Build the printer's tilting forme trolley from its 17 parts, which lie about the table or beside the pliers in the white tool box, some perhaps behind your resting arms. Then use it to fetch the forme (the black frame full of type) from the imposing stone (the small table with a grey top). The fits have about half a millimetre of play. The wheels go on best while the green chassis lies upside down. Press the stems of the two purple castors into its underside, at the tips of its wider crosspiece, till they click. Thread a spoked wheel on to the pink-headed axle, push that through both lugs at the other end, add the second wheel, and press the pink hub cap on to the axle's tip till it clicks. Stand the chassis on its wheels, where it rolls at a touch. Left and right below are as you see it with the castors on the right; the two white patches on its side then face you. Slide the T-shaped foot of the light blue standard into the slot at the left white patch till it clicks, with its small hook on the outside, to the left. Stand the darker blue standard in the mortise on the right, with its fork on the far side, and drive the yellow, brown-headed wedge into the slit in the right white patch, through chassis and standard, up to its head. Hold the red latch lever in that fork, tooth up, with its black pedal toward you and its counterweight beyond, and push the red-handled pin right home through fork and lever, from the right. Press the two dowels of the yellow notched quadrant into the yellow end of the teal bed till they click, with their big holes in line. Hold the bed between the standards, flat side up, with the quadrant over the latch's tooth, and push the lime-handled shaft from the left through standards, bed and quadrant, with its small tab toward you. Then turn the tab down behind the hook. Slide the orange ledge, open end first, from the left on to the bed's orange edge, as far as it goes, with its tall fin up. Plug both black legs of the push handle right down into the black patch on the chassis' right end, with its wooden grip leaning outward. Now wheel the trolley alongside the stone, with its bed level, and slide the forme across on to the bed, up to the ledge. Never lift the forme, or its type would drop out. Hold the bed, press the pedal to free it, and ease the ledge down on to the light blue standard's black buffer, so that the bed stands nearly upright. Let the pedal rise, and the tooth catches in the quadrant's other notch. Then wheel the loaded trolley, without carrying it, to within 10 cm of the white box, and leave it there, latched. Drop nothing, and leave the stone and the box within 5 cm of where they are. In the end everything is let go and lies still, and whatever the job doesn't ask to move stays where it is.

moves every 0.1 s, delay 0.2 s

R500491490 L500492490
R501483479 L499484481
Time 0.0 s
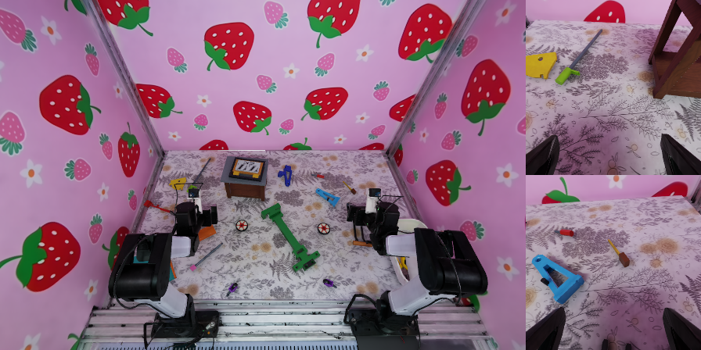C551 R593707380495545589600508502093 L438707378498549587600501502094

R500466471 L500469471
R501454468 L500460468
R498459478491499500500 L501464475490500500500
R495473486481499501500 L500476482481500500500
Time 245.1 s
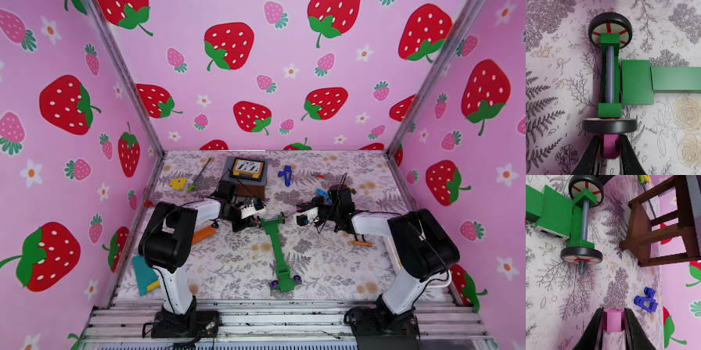C551 R532706375426550544486424564021 L488717364563576516520503402018

R492515500
R491513500
R490513499
R492515498497501501490
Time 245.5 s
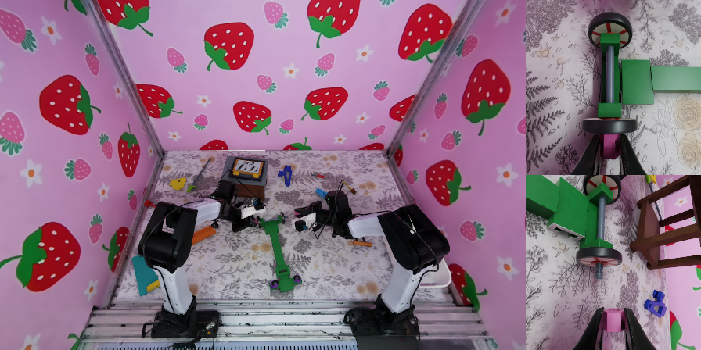C551 R530711373425549544486423562021 L488717364563576516520503402018

R494516499496502500490
R495517499495503500490
R495516500495503500490
R497515500495503500490
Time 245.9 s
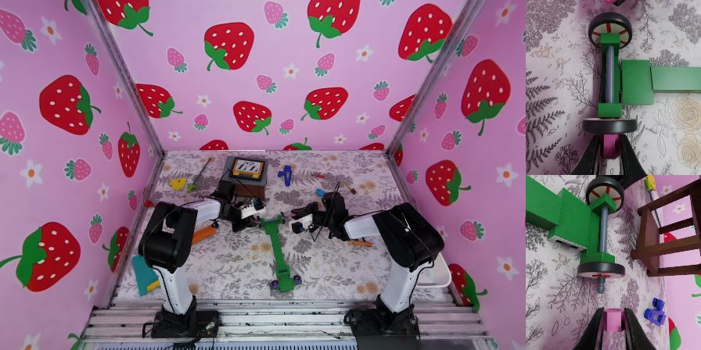C551 R527712373423548543485422560021 L488717364563576516520503402018

R500513501496503500490
R501512502496503500490
R501512501496503500490
R502513500495503499490
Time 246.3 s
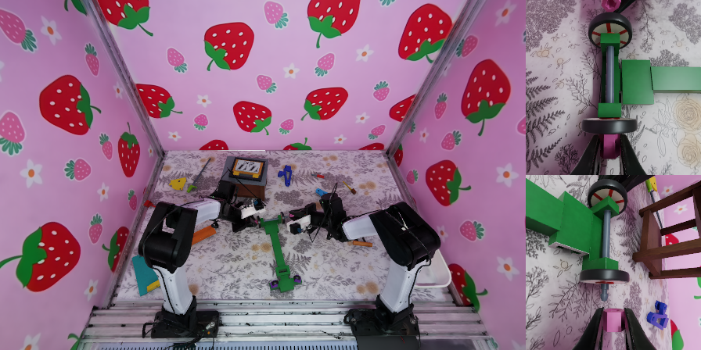C551 R526713372423548543485422561021 L488717364563576516520503402018

R502513500495503499490
R502511500496502499490
R501507500497502500490
R500503500
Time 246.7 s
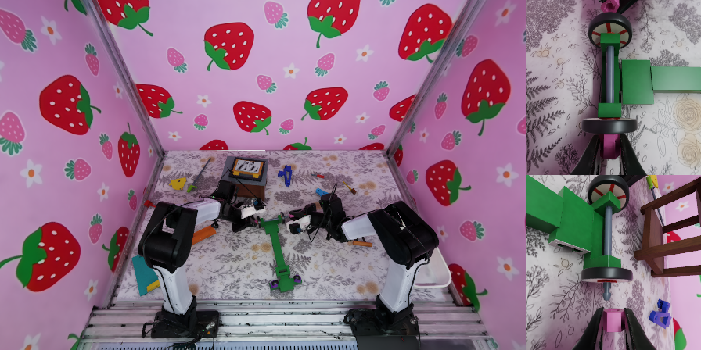C551 R526715373424549543486423562021 L488717364563576516520503402018

hold
hold
hold
hold
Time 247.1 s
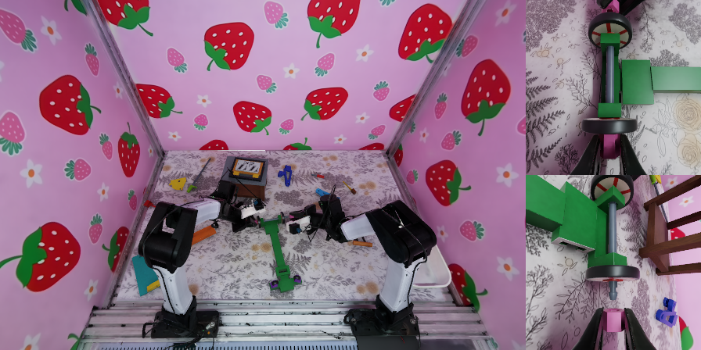C551 R526716373425550543487424564021 L488717364563576516520503402018

R498501499500499500490
R496501498500498501490
R494501498
R493500498
R493498499
R493497499
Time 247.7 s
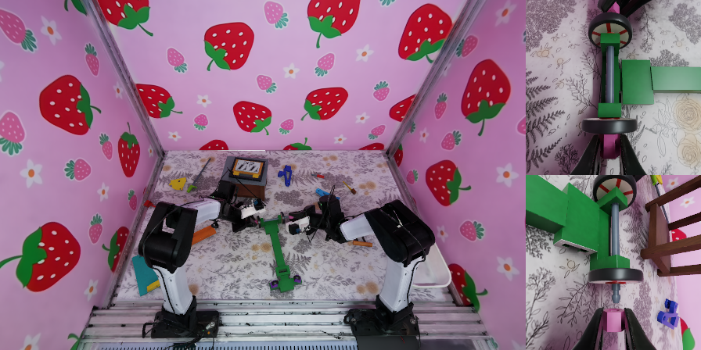C551 R525717372424550543487425564021 L488717364563576516520503402018

R492497500
R491497500
R488497499
R486496498
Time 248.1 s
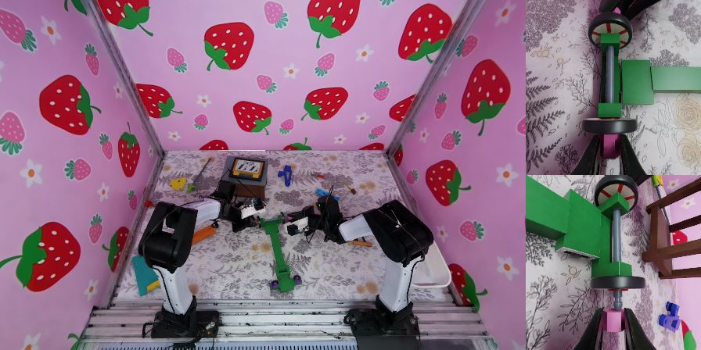C551 R524717372425550543487425565021 L488717364563576516520503402017

R484495496500496502490
R482493493501494503490
R481492493501493503490
R482493493501493503490
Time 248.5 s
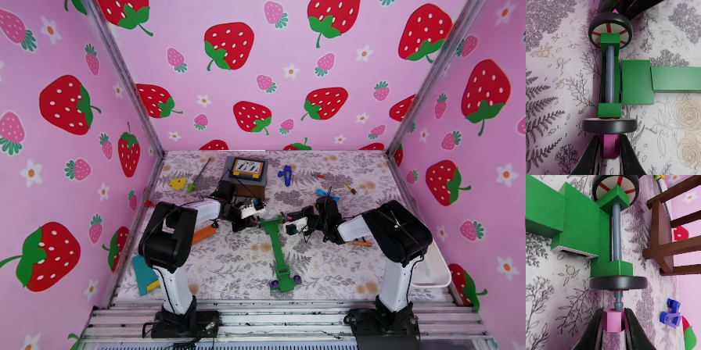C551 R524718372427551545488425565021 L488717364563576516520503402018

R482493493501493503490
R485493494500493503490
R487493496500494503490
R488494496500494503490
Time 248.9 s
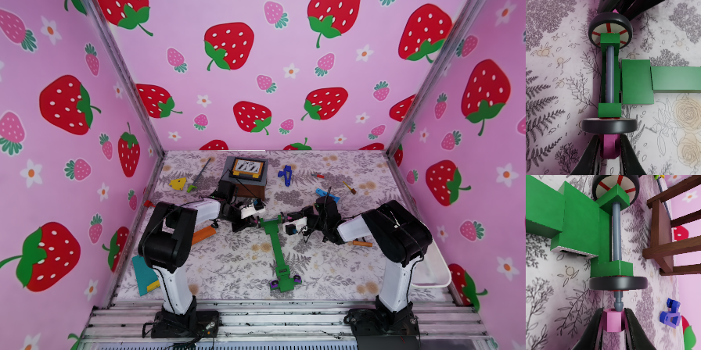C551 R524718372427551545488425565021 L488717364562577516521503402017

R489494497500495503490
R489494497500495503490
R488494497500495503490
R488494497500495503490
R489494497500495503490
R489494497501495502490
R489493497501495502490
R489494497501495502490
R489493497501495502490
R489493496501495503490
R494493497501495503490
R497494498501495502490
R500494498501495502490
R500494498501495502490
R502494499501495502490
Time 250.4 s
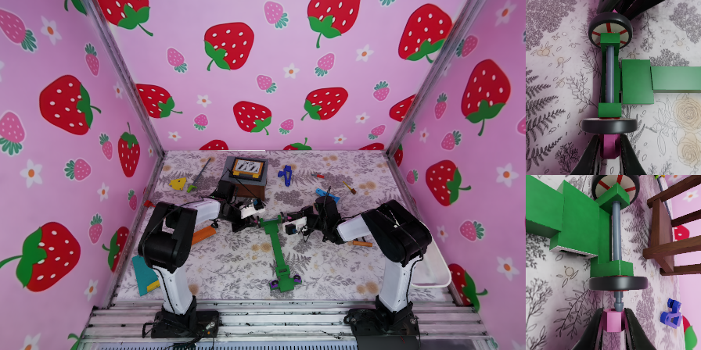C551 R524718373427551545488425565021 L488717364562577516521503402018

R505494500501496502490
R508495501501496501490
R510496502
R509496502
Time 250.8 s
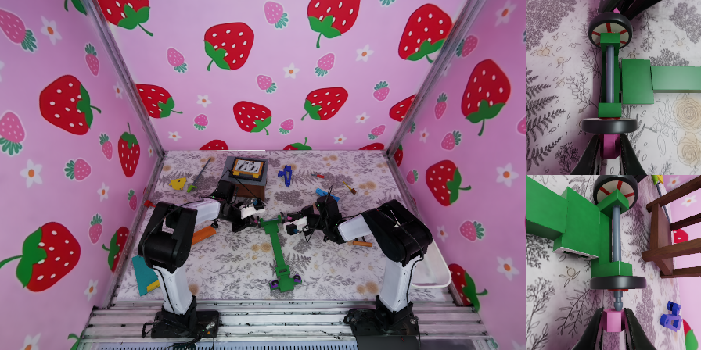C551 R524717372425550543487425565021 L488717364562577516521503402018

R507497502
R507497503
R507497504
R507497504
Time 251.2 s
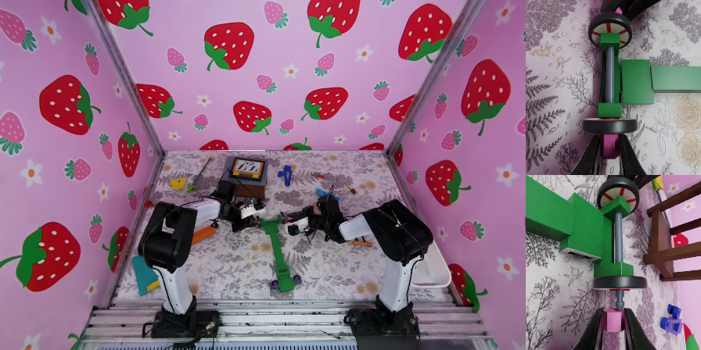C551 R524717371423549540486425565021 L488717364562577516521503402017

R507496504
R506496504
R504495503
R501495503
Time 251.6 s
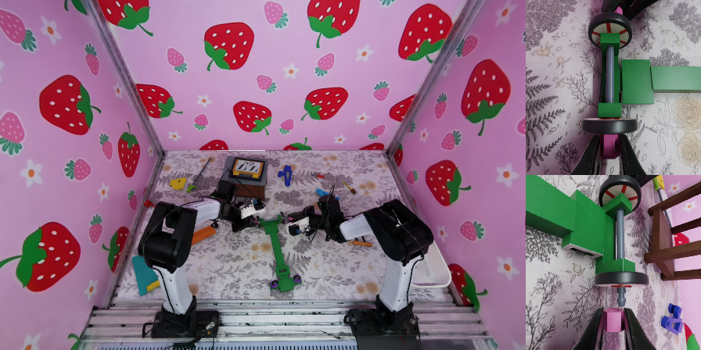C551 R525718371423550540486426565021 L488717364562577516521503402017

R500494502
R500494502
R500496502
hold
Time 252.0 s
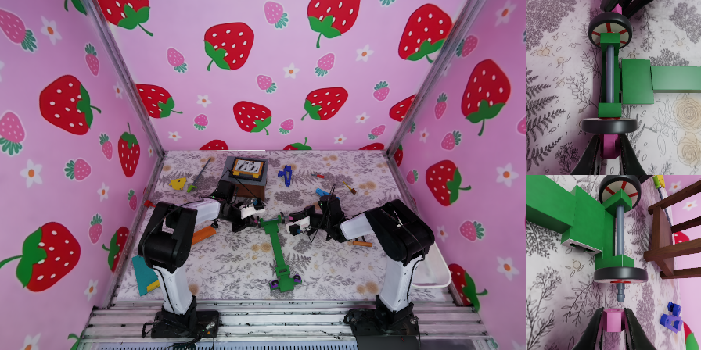C551 R525717372423550540485425565021 L488717364562577516521503402017

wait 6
R498501500
R496501501500501501490
R496501501
R498501502
R498501502
R498501501
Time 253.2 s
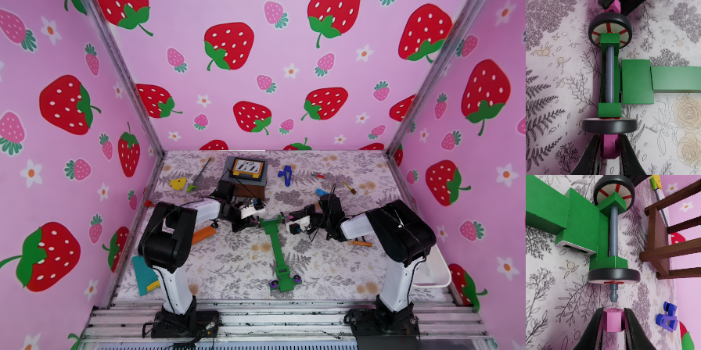C551 R525716372423549541486424564021 L488717364562577516521503402017

R498502501
R498503500
R499504499
R499504498
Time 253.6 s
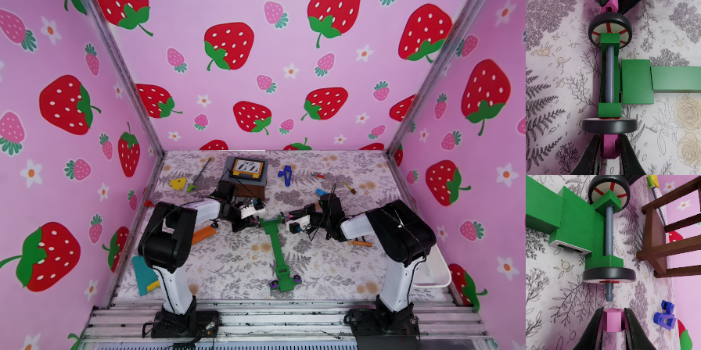C551 R525715373423548542487424564021 L488717364562577516521503402017

R499503498
R500502499
hold
hold
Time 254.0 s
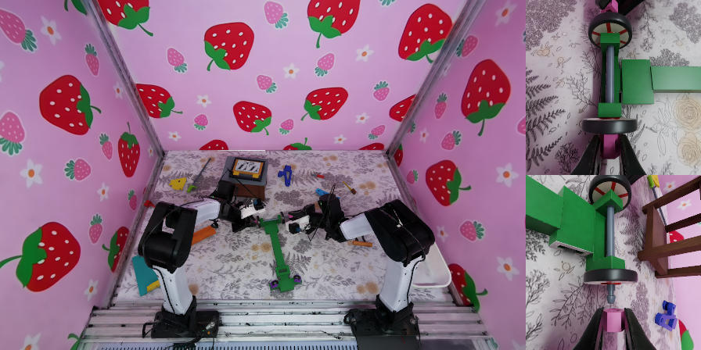C551 R525716373423548542487424564021 L488717364562577516521503402017

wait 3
R500500499
hold
hold
R500501498
R498501498
R497500498
R495501497
R493501497
R492500498
R492501498
R492500499
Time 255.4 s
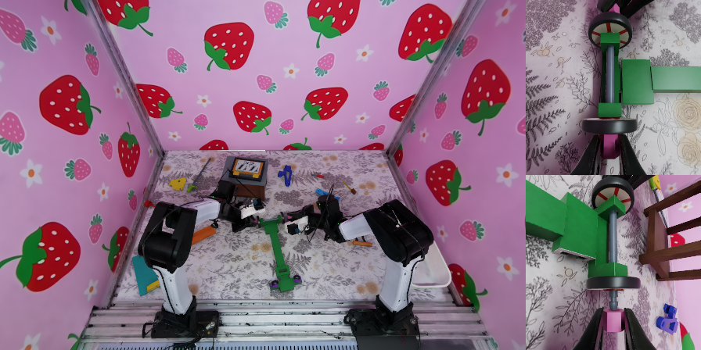C551 R523716372423549541487424564021 L488717364562577516521503402017

R490500499
R489499497499499501490
R489499496499497501490
R491499495499497501490
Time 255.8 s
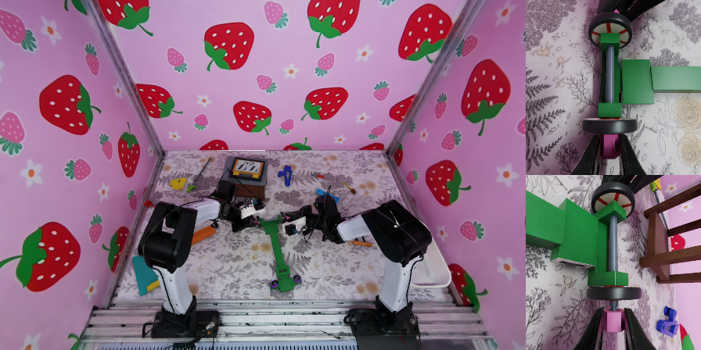C551 R522716372424549542487424564021 L488717364562577516521503402017

R491499495500497501490
R491499495500497501490
R493499497
R496499498500498501490
R497500499
R497500499499499501490
R497500499
R497500499
R497500499
R497500499
R497500499
R497500499
R498500499
R498500499
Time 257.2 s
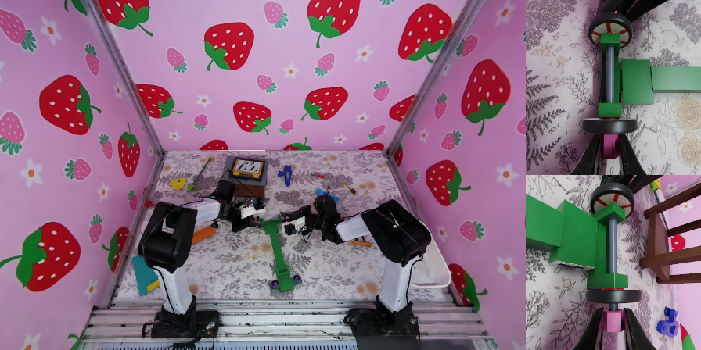C551 R521716372424549542487424564021 L488717364562577516521503402017

R496500499
R495501499
R493500496500498501490 L502500500
R490499493500496501490 L503499500
R488498490500495501490 L505499499501502499490
R487497488500494502490 L506498499
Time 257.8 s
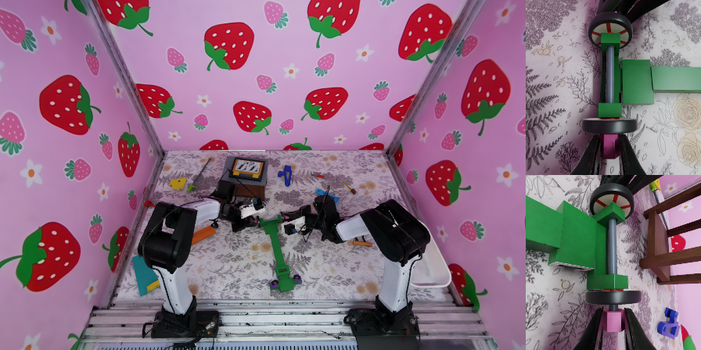C551 R521716372423549542488424564021 L488717364562577516521503402017

R490498490500495502490 L506498499
R491498490500495502490 L506498500
R494498492500496501490 L504499500
R496499494500497501490 L503499500
R498499496500498501490 L502499500
R499499497 L501500500500501500490
R501500499500499500490
R503501500500501499490 L500500500
R503501500
R503500500
R503500500
R503500500
R503501500
R503500500
R503500500
R503500500
R503500500
R503500500
R503501500
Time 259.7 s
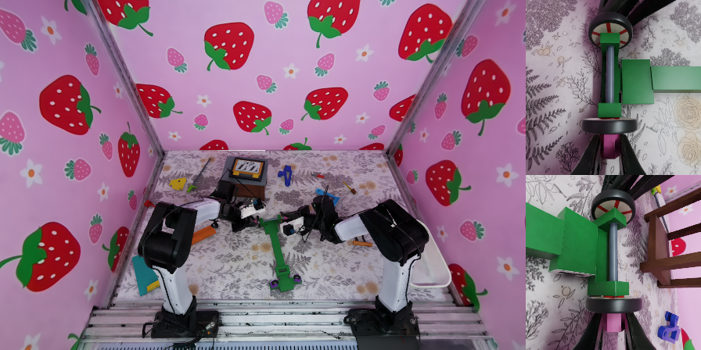C551 R519716372423548541487424564021 L488717364562577516521503402017

R502500500
hold
hold
hold
hold
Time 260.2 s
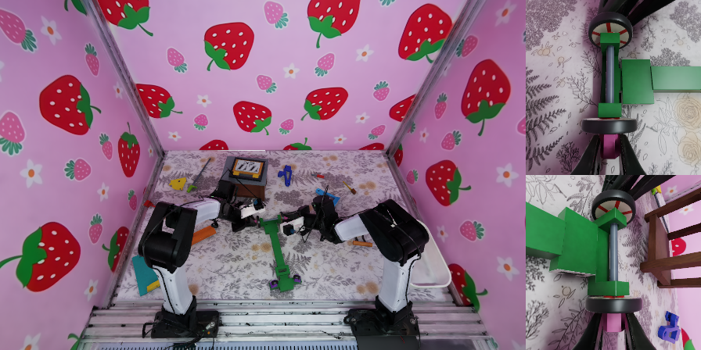C551 R519716371423549541487425564021 L488717364562577516520504402017

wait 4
R499501499 L500500499
R498501499 L500501500
L500501500
hold
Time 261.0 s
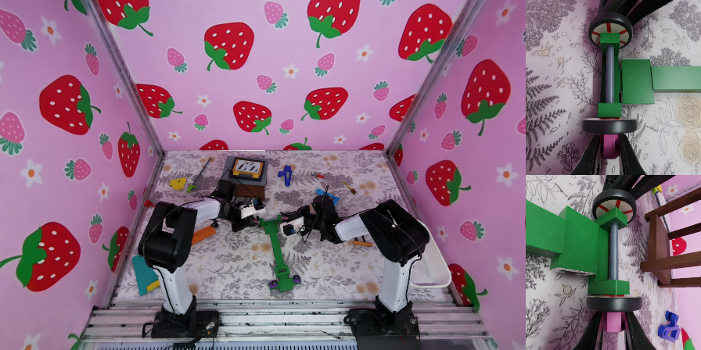C551 R520716371423549541487424564021 L488717364562577516520504402017

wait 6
R499501500499500500515 L500500500500500500515
R500501500500500500515 L500500500500500500515
R500501500500500500513 L500500500500500500512
L502493507504499499500
L502491509505499498500
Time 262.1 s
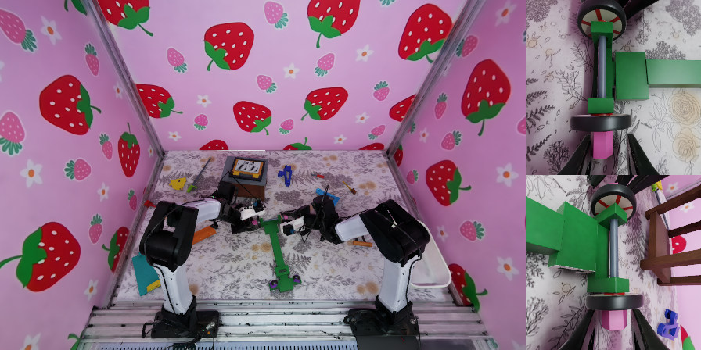C551 R520717372424549543487424564034 L487719362561578512519500402031

L502491509505499498500
L502492507504499499500
L502492507504500499500
L502492506504500499500
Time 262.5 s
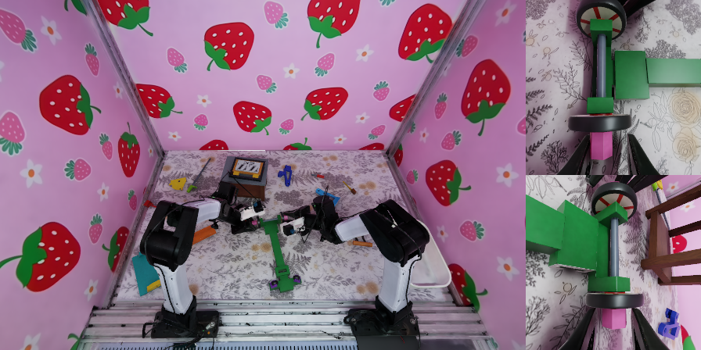C551 R520717372424549543487424564034 L487720362561578511519499402032

L501493506504499499500
L501494505503500499500
L500497503
hold
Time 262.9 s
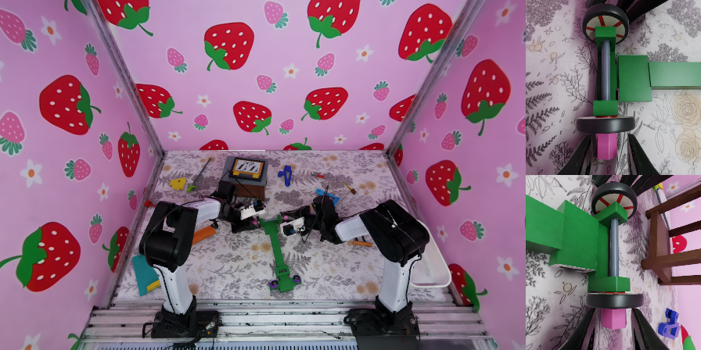C551 R520717372424549543487424564034 L488718363562577514519502402032

hold
hold
R509494496 L497492499
R518489491 L493484498
